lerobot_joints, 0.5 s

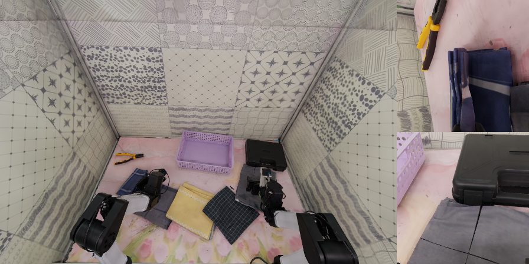R joints 1 90 22 45 0 1, 391 -301 88, 92 0 -39, -1 -100 -2, 92. L joints -17 99 38 14 -46 41, 383 310 58, 66 53 -53, -26 -50 -83, 9. Camera -47 36 888, 70 -2 -72, 0 -100 3
{"right_j1.pos": 0.7, "right_j2.pos": 89.8, "right_j3.pos": 22.3, "right_j4.pos": 45.2, "right_j5.pos": 0.2, "right_j6.pos": 1.3, "right_grip.pos": 100, "left_j1.pos": -17.2, "left_j2.pos": 99.2, "left_j3.pos": 38.3, "left_j4.pos": 14.4, "left_j5.pos": -45.8, "left_j6.pos": 40.9, "left_grip.pos": 10}

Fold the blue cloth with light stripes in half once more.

{"right_j1.pos": 0.7, "right_j2.pos": 89.8, "right_j3.pos": 22.3, "right_j4.pos": 45.2, "right_j5.pos": 0.2, "right_j6.pos": 1.3, "right_grip.pos": 100, "left_j1.pos": -18.2, "left_j2.pos": 101.7, "left_j3.pos": 36.2, "left_j4.pos": 19.1, "left_j5.pos": -49.4, "left_j6.pos": 39.6, "left_grip.pos": 26}
